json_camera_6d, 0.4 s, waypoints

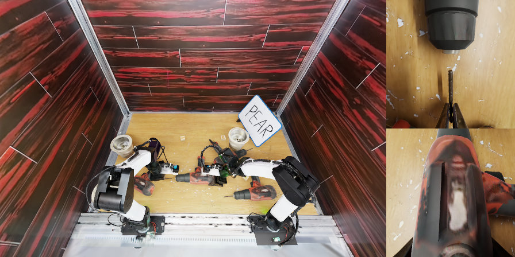R 93 274 894, -63 50 59, -2 -78 63, 68. L -166 272 891, 22 67 71, 2 73 -69, 4. Camera 897, -1 -63 -78
{"right": {"position": [0.093, 0.274, 0.894], "rotation": [-0.772, -0.389, -0.502, -0.019, -0.776, 0.630], "gripper": 0.068}, "left": {"position": [-0.166, 0.272, 0.891], "rotation": [0.974, -0.167, -0.151, 0.018, 0.725, -0.688], "gripper": 0.004}}

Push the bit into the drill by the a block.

{"right": {"position": [0.093, 0.274, 0.894], "rotation": [-0.772, -0.389, -0.502, -0.019, -0.776, 0.630], "gripper": 0.027}, "left": {"position": [-0.159, 0.272, 0.891], "rotation": [0.974, -0.168, -0.154, 0.016, 0.724, -0.689], "gripper": 0.000}}
